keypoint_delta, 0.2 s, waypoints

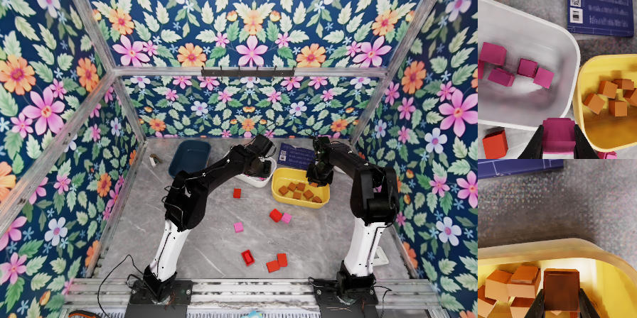R 332 816 563, 0 99 14, 94 4 -34, 31. L 100 751 574, 33 86 40, 93 -22 -29, 31. Camera 875, 0 76 65, 100 0 0

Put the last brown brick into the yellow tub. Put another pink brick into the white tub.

R500500500529502489471499510 L501501501470506511528492493
